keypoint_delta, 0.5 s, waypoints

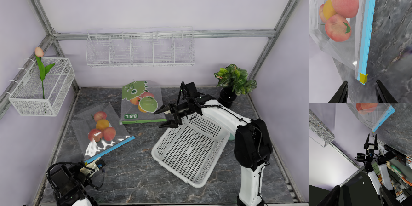R 18 649 449, -93 20 -30, 34 78 -53, 63. L -320 803 300, -12 64 76, 46 71 -53, 40. Camera 872, 0 77 64, 100 0 0

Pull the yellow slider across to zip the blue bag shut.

R500500500498497502502503498 L503424472508508496497488509
